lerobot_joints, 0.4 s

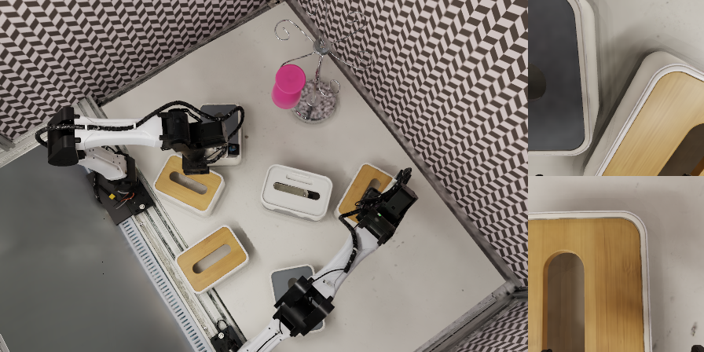R joints 11 132 118 -45 -6 -12, 559 -171 108, 48 21 -85, 42 -91 1, 68. L joints -26 75 60 -66 0 7, 215 200 123, 11 -5 -99, -55 -84 -1, 68. Camera 139 -219 1380, 15 22 -96, 83 -56 0
{"right_j1.pos": 11.4, "right_j2.pos": 131.7, "right_j3.pos": 118.1, "right_j4.pos": -44.6, "right_j5.pos": -6.3, "right_j6.pos": -11.6, "right_grip.pos": 71, "left_j1.pos": -26.4, "left_j2.pos": 75.5, "left_j3.pos": 59.7, "left_j4.pos": -66.4, "left_j5.pos": -0.3, "left_j6.pos": 7.1, "left_grip.pos": 71}

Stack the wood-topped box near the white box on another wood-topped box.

{"right_j1.pos": 11.8, "right_j2.pos": 134.8, "right_j3.pos": 118.9, "right_j4.pos": -44.5, "right_j5.pos": -5.7, "right_j6.pos": -11.0, "right_grip.pos": 73, "left_j1.pos": -26.4, "left_j2.pos": 75.5, "left_j3.pos": 59.7, "left_j4.pos": -66.4, "left_j5.pos": -0.3, "left_j6.pos": 7.1, "left_grip.pos": 72}
